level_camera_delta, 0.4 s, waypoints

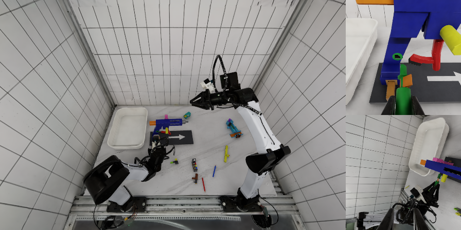R 101 485 491, -88 43 19, 46 85 24, 22. L -91 787 438, -2 32 95, 100 -3 3, 15. Camera 893, 0 76 65, 100 0 0

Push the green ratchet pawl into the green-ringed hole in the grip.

R500499499500500500501 L493513519501499500485
